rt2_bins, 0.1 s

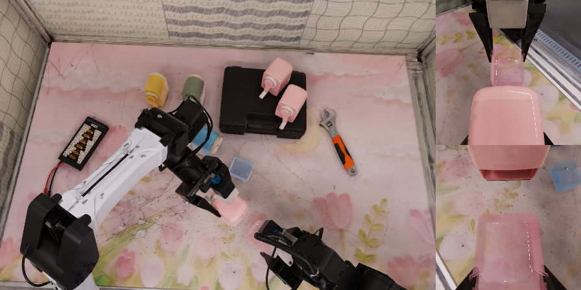R 145 -96 130, 37 52 -77, 81 -58 0, 54. L 226 15 180, -47 -67 -57, -82 58 -1, 54. Camera 77 22 911, 35 1 -94, 5 -100 0

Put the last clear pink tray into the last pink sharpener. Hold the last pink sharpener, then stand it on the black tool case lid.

0 129 129 128 127 128 128 219 128 128 128 128 128 128 220
